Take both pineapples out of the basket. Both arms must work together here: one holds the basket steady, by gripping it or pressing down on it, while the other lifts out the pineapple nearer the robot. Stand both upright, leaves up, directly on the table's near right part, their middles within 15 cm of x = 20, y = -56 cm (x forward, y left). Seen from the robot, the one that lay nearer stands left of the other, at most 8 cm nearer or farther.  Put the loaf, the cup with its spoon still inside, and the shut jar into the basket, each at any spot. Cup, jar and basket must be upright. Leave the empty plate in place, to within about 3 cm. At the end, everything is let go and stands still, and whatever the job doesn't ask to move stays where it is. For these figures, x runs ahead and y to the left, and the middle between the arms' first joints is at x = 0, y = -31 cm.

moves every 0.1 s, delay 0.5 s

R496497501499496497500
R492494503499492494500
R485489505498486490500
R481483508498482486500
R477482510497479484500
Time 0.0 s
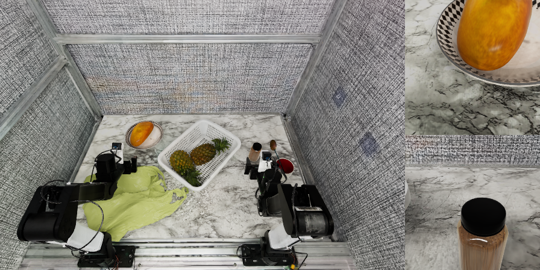C550 R560689378502521598600499498093 L405697383498547588600503501093

R474486509495478483500
R473492507493477482500
R473494505492476482500
R471494505493476482500
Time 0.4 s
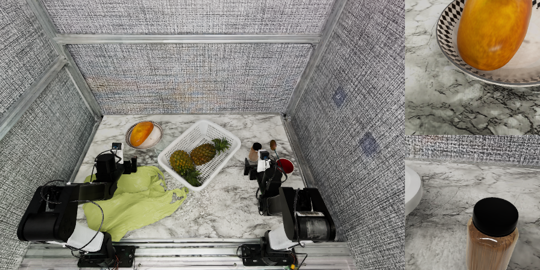C550 R558689378498523597600495504093 L405697383498547588600503501093

R470494504493476482500
R469494504493476482500
R467494504493475482500
R464496504493474482500
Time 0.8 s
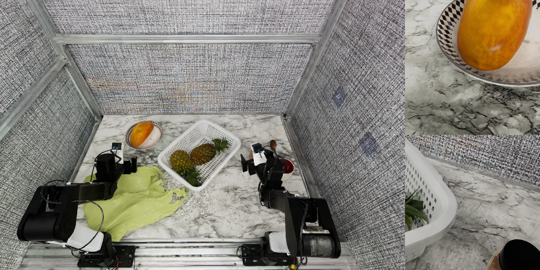C550 R550682382480526594594478526093 L405697383498547588600503501093

R464500504492475482500
R464505503491475482500
R465505502491475482500
R466504502492475482500
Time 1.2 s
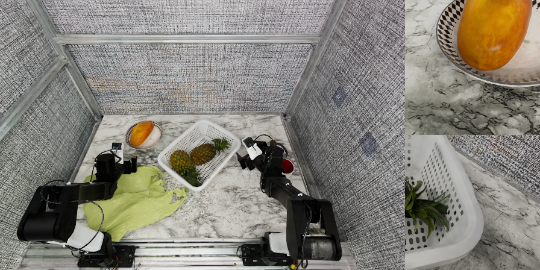C550 R543678385466535587581464546093 L405697383498547588600503501093

R466504501492475482500
R467504499492475482500
R468504498491476483500
R469504496491476483500
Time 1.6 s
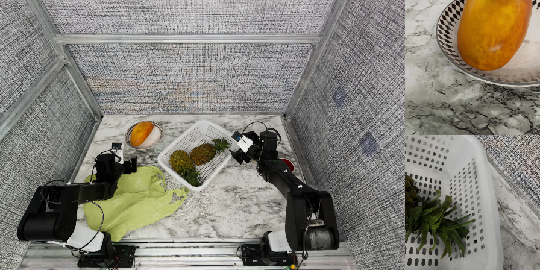C550 R533676388454545576561454564093 L405697383498547588600503501093

R470505495491476483500
R480508491491482487500
R483509490491483487500
R486510490491483486500
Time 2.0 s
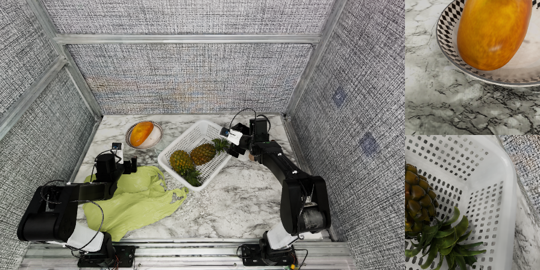C550 R524674392447555565539448576093 L405697383498547588600503501093

R486507493493485488500
R487507492493485488500
R490509489492485487500
R491508492492486487500
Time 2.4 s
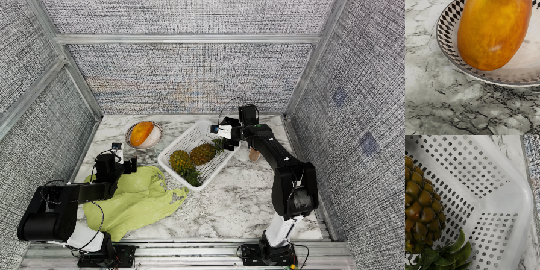C550 R515673394444567549511447584093 L405697383498547588600503501093

R493509490493489490500
R495512487491486488500
R496512487491483486500
R496511490491481484500
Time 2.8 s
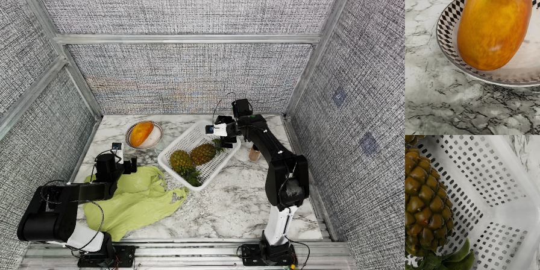C550 R511673395445574539493449586093 L405697383498547588600503501093

R498515485490480483500
R501516481490483485500
R503515479490485487500
R504513479490490490500
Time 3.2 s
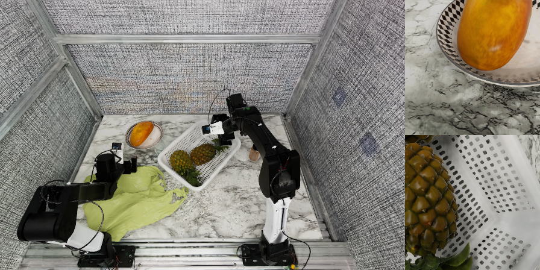C550 R508673396449580531477453585093 L405697383498547588600503501093

R503510482492493493500
R502509484492496496500
R501508486493497497500
R500507488494498498500
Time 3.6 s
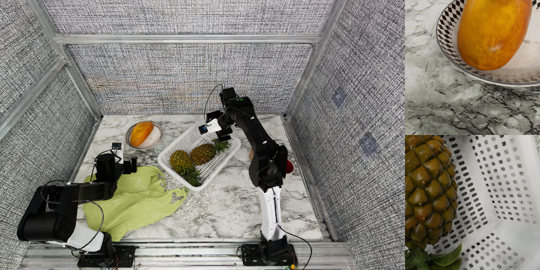C550 R507675397455587522458458580093 L405697383498547588600503501093

R500506490495499498500
R499506492495499498500
R499505494496499499500
R500503496
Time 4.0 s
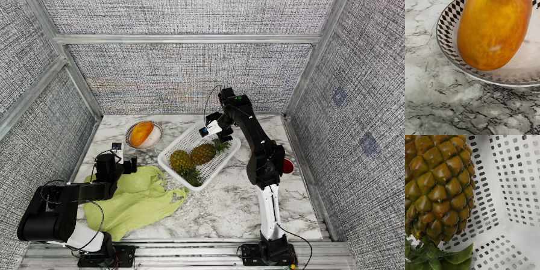C550 R508676395459589517451462579093 L405697383498547588600503501093

R501500498
R500498499
hold
R500498501
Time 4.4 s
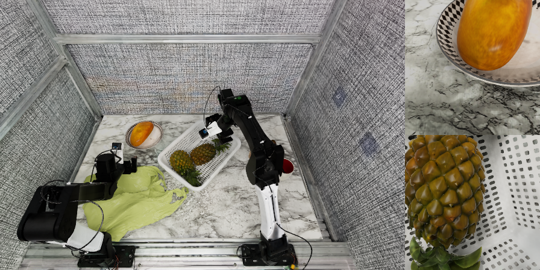C550 R508677393460591514450466579093 L405697383498547588600503501093

R500498501
R500498501
R500498501
R500498501
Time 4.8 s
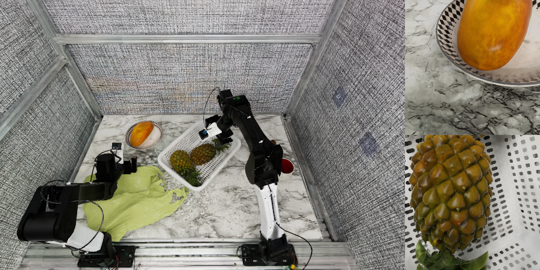C550 R508678392460591511449468580093 L405697383498547588600503501093

hold
R500498501
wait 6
R504510501499502497500
R509521503497504494500
R510536503495504492500
R510547503493505491500
R507541503494504492500
R501543503494503494500
R496543503495503496500
R496537501495502496500
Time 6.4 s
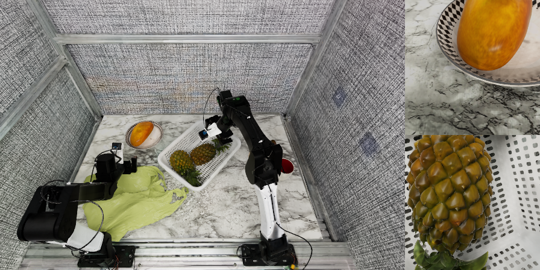C550 R508679393461592511449469580093 L405697383498547588600503501093

R494536499495502496500
R494534498496501497500
R497528497497502497500
R497528497497502497500
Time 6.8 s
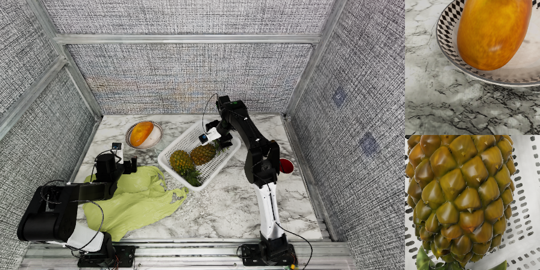C550 R510688393465593509449474582093 L405697383498547588600503501093

R497525499497502497500
R497523498497501497500
R497524497497501497500
R498526495496501496500
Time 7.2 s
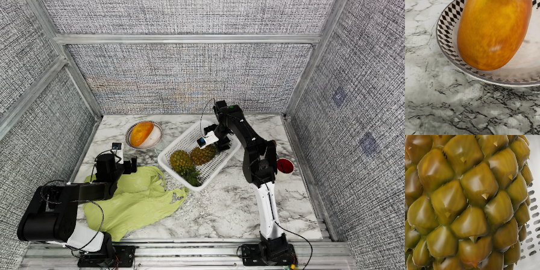C550 R508696393466594506449476583093 L405697383498547588600503501093

R499527494495502496500
R499523495496502496500
R501523493495502496500
R502523492494501496500
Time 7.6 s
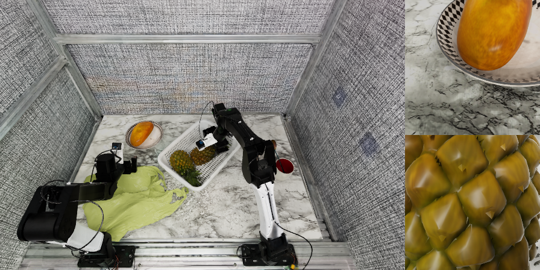C550 R506699394466594507449475582093 L405697383498547588600503501093

R502522491494501496500
R502520492495501496500
R502519492495501496500
R502517493495501496500
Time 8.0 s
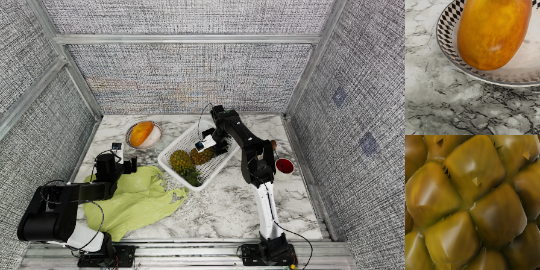C550 R506702393466594506449476583093 L405697383498547588600503501093

R502516494496501496500
R502516494496501496500
R502516494496501496500
R502514494496501497500
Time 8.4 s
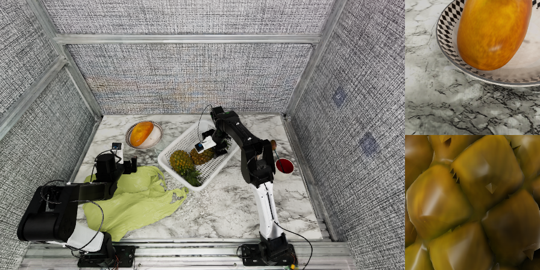C550 R506703393466594505449477583093 L405697383498547588600503501093

R502510496497501498500
R502505498
R501501498
hold
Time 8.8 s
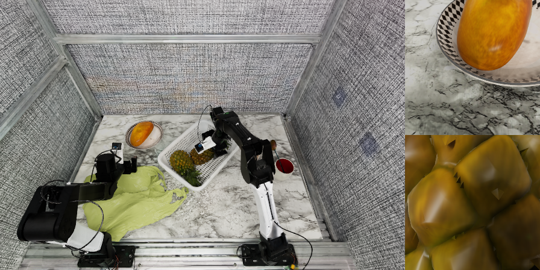C550 R506704392467594504449478583093 L405697383498547588600503501093

hold
R500499499500500500460
R500499499500500500460
R500499500500500500460
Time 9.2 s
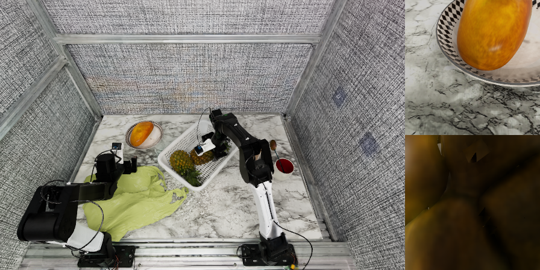C550 R506707391469595502449481584093 L405697383498547588600503501093

R500499499500500500460
R500499500500500500460
R500499500500500500460
hold
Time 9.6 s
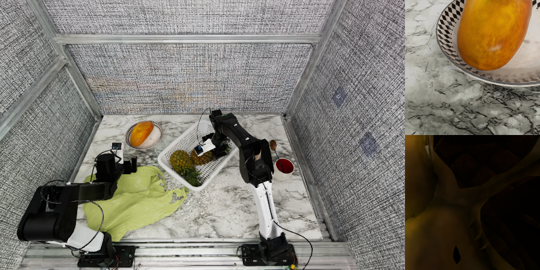C550 R506708391469595502449482584084 L405697383498547588600503501093

hold
hold
hold
R500485500 L509493506499503499500
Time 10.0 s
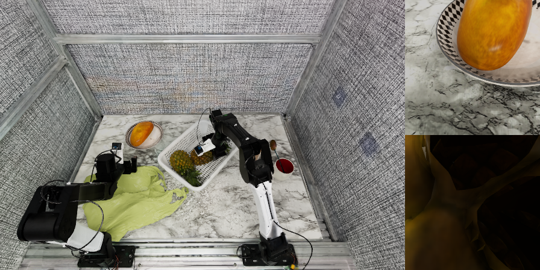C550 R506708391469595502449482584084 L405697383498547588600503501093

R500472500500500499490 L517487512497506499500
R503461499504500495490 L528480518496510498500
R505455499508500491490 L536475522495513497500
R508459495508500488490 L537480518493514497500
R513449493511500487490 L537486515491514497500
R518438494515501488490 L538491513489515497500
R522433493517501489490 L540494513489515497500
R525434491518501488490 L541493513489515497461
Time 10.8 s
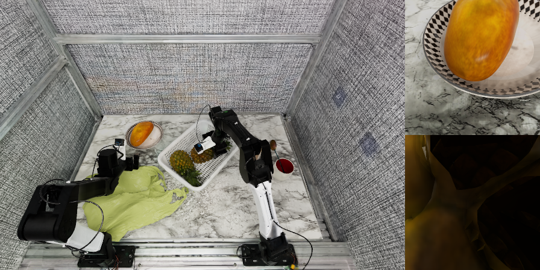C550 R507703391471596502449483584084 L408695386501549587600502497093

R526442488516501487490 L542492512490514498461
R526449487515501486490 L541491513491513498480
R528452487514501486490 L542491513492512498500
R530452486514501485490 L542492513492511498500
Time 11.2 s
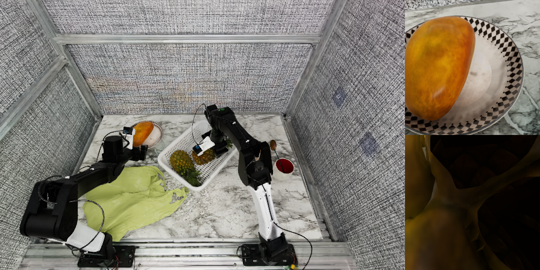C550 R510695387487599506445488583084 L421686394516553584598498482093

R531451486514501485490 L541493512492511498500
R532454484514500485490 L541493513492511498500
R534458482514500485490 L541493513492510498500
R535462481514500484490 L541493513492510498500
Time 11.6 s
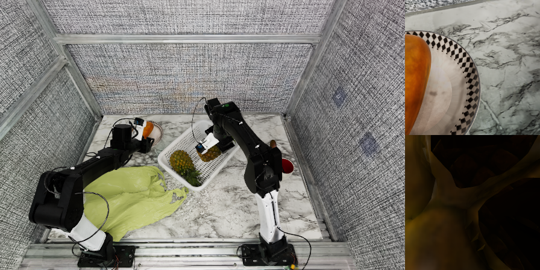C550 R517680383500598519442485580084 L434681400528557577595494470055

R537468480515500484490 L543495511492511498500
R538473480515499484490 L543496511491512497500
R538477480515499484490 L542498510491512497500
R537483484516500484490 L539499509491511498500
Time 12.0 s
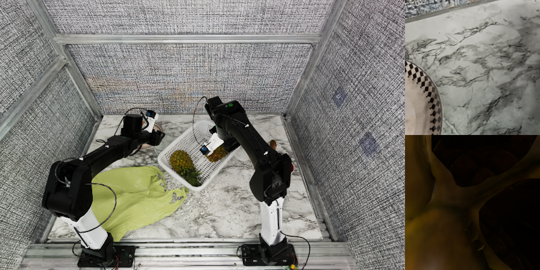C550 R525670378514595527440486579084 L447678406537560570591491460055

R537489486517500483490 L537500506491511498500
R533493488516500484490 L533501504491510498500
R532497490517500484490 L527504502492509499500
R531499492519500484490 L522506501493508499500
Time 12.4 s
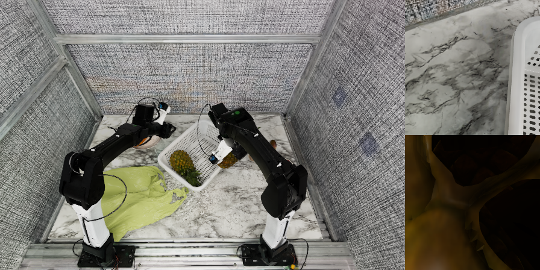C550 R536665368530590533438492578084 L460674412546563563586487451055

R529501493519499485490 L518508500494507500500
R528503494519499485490 L512507498495506500500
R527504496520499484490 L508505496496504500500
R525506497520499484490 L505503496498503500500
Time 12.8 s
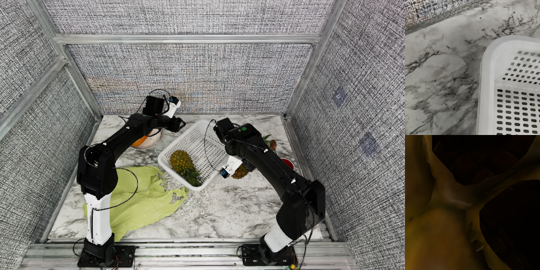C550 R547668359544581539437497577084 L472672417553564555581482444055

R525507497520499484490 L504502497499503500500
R523505498521500484490 L505501498
R520501500521500485490 L505501498
R515499503521500485490 L504501499
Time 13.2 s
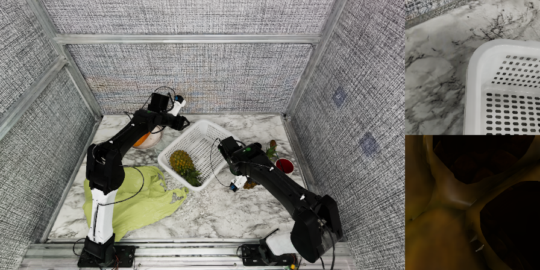C550 R557675352555570546435501576084 L476673418556566550578479441055

R510496507521500485490 L503501499
R508494508520500486490
R505489509517501489490
R503489509514501493490
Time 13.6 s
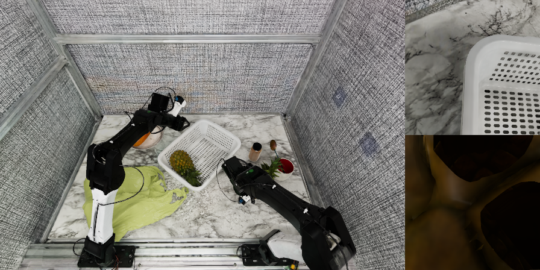C550 R565684346564557552434505575084 L476674417556567549578478441055

R500489509512501495490
R501493507510501496490
R501495506508501495490
R501495506508501496490
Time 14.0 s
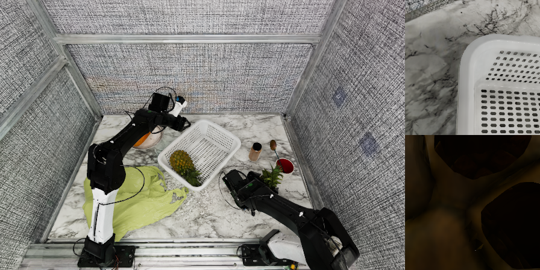C550 R569689344569542558434506574084 L477674417557567548576478439055

R501495506508501496490
R501495505507501497490
R500495504505501498490
R500495504504500499490
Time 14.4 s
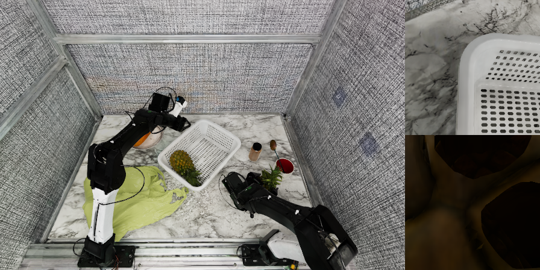C550 R570691345570538560434504575084 L477674417557567547576478439055

R500495503504500499490
R500495503504500500490
R500496503503500500490
R500496502
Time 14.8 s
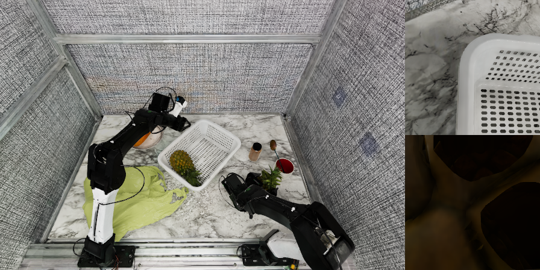C550 R570691346572533561434503575083 L477674417557567548576478439055

R500496502
R501496501
R501496501
R501496501
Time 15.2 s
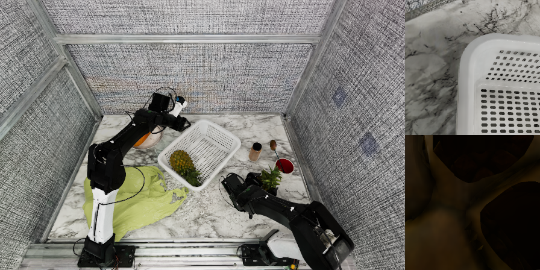C550 R570691346572532562434503575083 L477674417557567548576478439055

R501497500
hold
hold
hold
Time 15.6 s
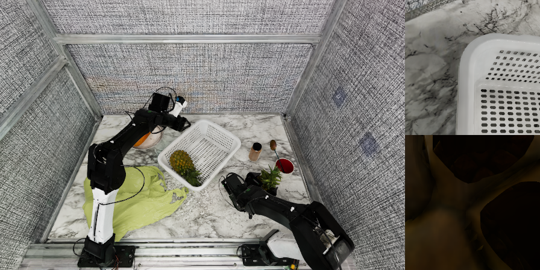C550 R570691347571532562434502575083 L477674417557567548576478439055

R500499500501501499514 L503506506502499499500
R500498501501501499510 L505513511504499499500
R500499501501501499510 L508528512503499499500
L509543510
L507543507
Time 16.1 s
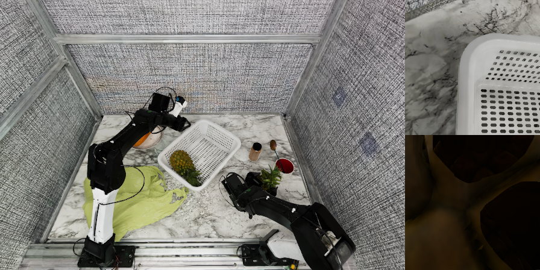C550 R570691347571532563433502575083 L477674417557567548576478439055

R495500498 L507538506497499501500
R492497495 L507529507497498501500
R488495491 L508522507
R486494486 L510516508
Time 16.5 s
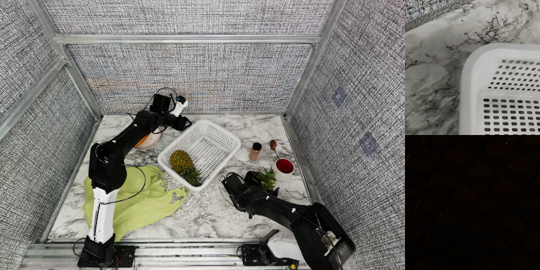C550 R570690347572530563434502575092 L479676419558564550576479438055

R485494480499503503500 L509507508
R484492474498506505500 L508500508
R491495476498511511500 L504497507
R499499477497516516500 L501498505
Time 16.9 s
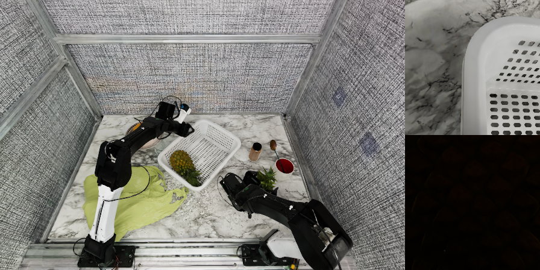C550 R568689347572530563434501575093 L481689420557567547576478439055

R506503480496519520500 L500501503
R506505483494519521500 L499503502
R505506485494519522500 L499502502
R503506486494518523500 L500502502
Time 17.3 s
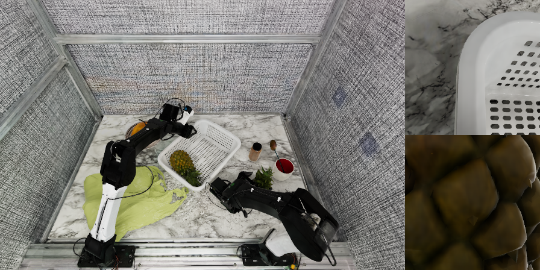C550 R560686344570531564434497575093 L484692422557568547576478439055

R499505488494518523500
R496505489494517524500
R492504491494517524500
R489504491494517524500
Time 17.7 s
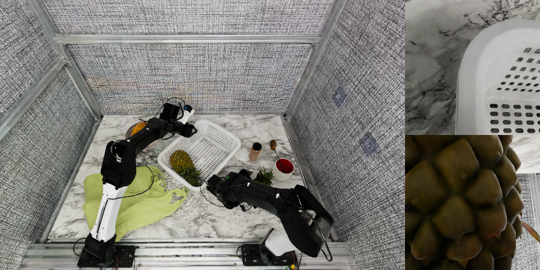C550 R558686342572544554447484583093 L484692422557567547576478439055

R485502493494517525500 L500498500500501500495
R482502495494517525500 L500499500500501500495
R478503497494517525500 L500499499500501500492
R475503497493517524500 L499502498499501500492
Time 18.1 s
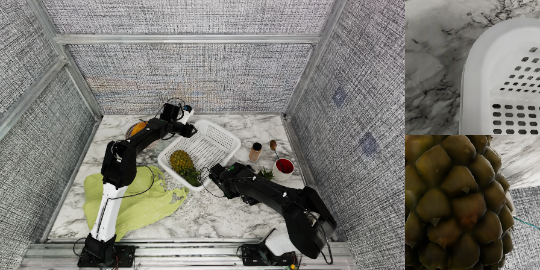C550 R557686341569560542466475591093 L484693423556567548577478440055

R471502499493517525500 L499502498499501500492
R468500500493517525500 L499502498499501500492
R466499501494517526500 L500502498499501500492
R465498501494517526500 L500502498499501500492
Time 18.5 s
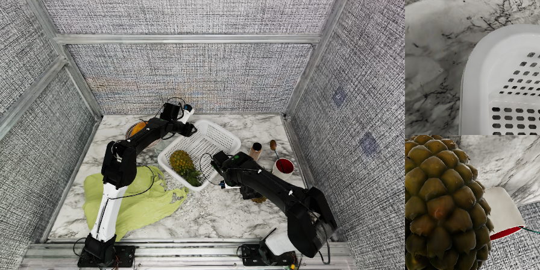C550 R552684343559574533488468594093 L484692423557567549577478440049

R464498501494518526495 L500502498499501500492
R462497503494518526495 L499503498499501501492
R460496504494518526492 L500502498500500501492
R458495505494517527492 L500502499500500501492
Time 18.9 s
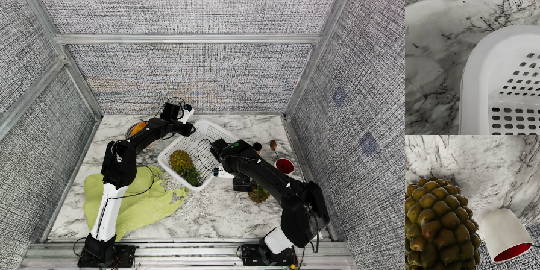C550 R543682347545586524509468594093 L484692423557567548577478440037

R457494506494517527492 L499501500500500500492
R456493507494518527492 L499501500500500500492
R456492508494518527492 L499501500500500500492
R456492508494518528492 L500501499500500500495
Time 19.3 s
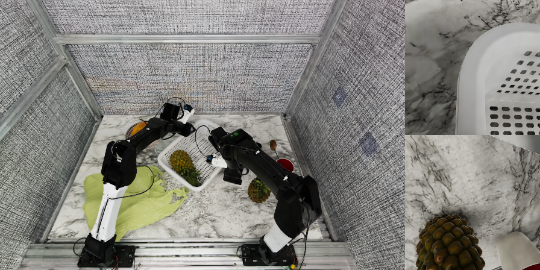C550 R533679351528594519531473591087 L485692423557567548576478440025

R457492508495517528492 L500501500500500500495
R456491510496517529492 L500501499500500500506
R456490512497517529492
R455489515497517529492
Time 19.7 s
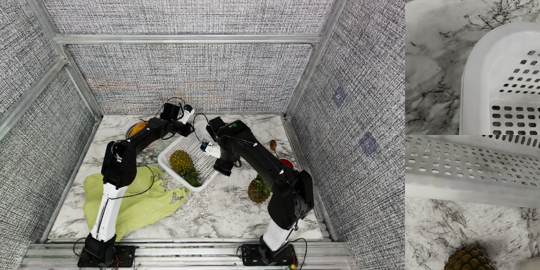C550 R521676356510598516550482585075 L485692423557567548576478439019

R456488516498517529492
R459488516498515527492
R465489513499512524492 L499501499
R469490511499510521492 L499501499
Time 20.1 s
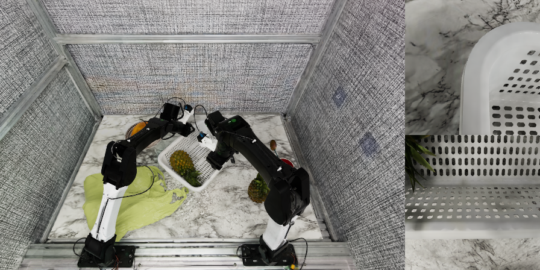C550 R511673358491599514566496575063 L485692423557567548576478439019

R473492509498508519492 L498501499
R476494506498506516495 L498501499
R478495504498504515500 L499501499
R481496503498503513500
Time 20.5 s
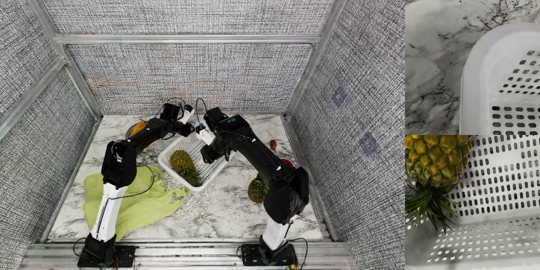C550 R502670363474595517577510563051 L485692423558566548576478439019

R481496502499502512500 L499501499
R481495502499502512500 L498501499
R481495502499502512500 L498501499
R484495501499501511500
